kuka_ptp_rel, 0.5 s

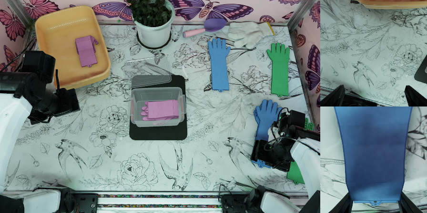R joints -18 71 34 -55 0 2, 147 -353 30, -5 2 -100, -34 -94 0, 66. L joints -2 82 74 -74 -4 -22, 269 305 174, 15 5 -99, 34 -94 0, 91. Camera 5 5 864, 38 0 -93, 0 -100 1

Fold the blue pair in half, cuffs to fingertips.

R: PTP_REL {A1 -0.35, A2 14.27, A3 21.25, A4 -16.53, A5 -0.03, A6 -0.38}
R: GRIP(49.8)
L: GRIP(91.4)
